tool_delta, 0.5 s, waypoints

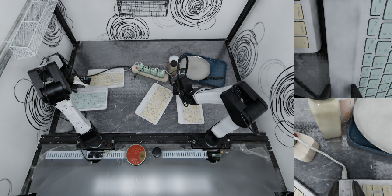R 189 808 501, 0 67 74, 100 1 -1, 21. L -441 814 477, 2 100 -7, 5 -7 -100, 26. Camera 854, -1 89 45, 100 1 0

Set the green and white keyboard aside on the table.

R500500500500500500501 L497505526495499501489
